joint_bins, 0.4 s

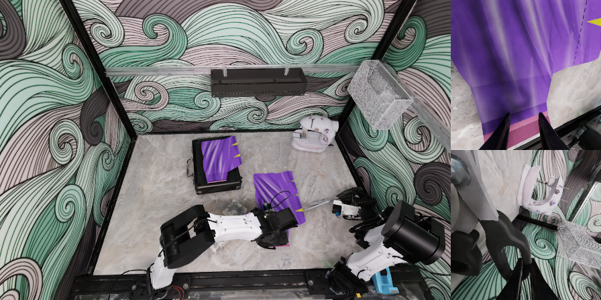R joints -46 97 11 71 -44 -113, 305 -455 97, 99 -3 -17, 17 21 96, 10. L joints -70 114 74 -28 2 -72, 142 -121 33, 10 -38 -92, 0 -92 38, 36. Camera -116 75 884, 64 -1 -77, -2 -100 -1

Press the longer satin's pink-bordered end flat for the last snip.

135 127 121 135 135 131 0 126 131 121 139 128 127 97
